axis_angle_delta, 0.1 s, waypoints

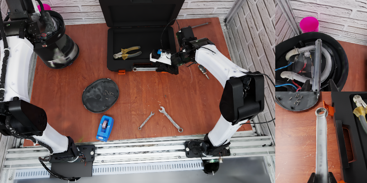R 364 -100 132, 5 66 -75, 100 -6 1, 17. L 500 375 301, 74 20 -64, 26 -97 0, 25. Camera -21 19 856, 35 -2 -94, -4 -100 1

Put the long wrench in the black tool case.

right position: 9.5 0.6 1.0; rotation: -0.03 -0.07 -1.00 22.1; gripper: 0.0
left position: 0.0 -0.1 0.0; rotation: 0.27 0.07 0.96 0.4; gripper: 2.4
